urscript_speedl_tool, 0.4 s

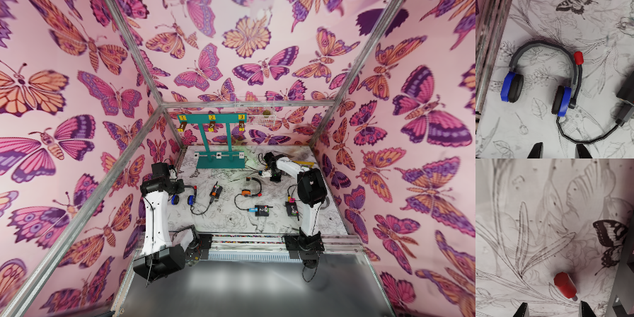R 254 827 475, 26 96 8, 26 -15 95, 35. L -337 655 329, -10 91 41, 97 0 25, 23. Camera 872, -2 78 63, 100 2 0

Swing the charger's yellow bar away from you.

speedl(in_tool([0.024, 0.015, -0.014, -0.28, 0.19, 0.59]), a=5) # right
rq_move(153) # right
speedl(in_tool([0.000, 0.000, 0.000, 0.00, 0.00, 0.00]), a=5) # left
rq_move(188) # left
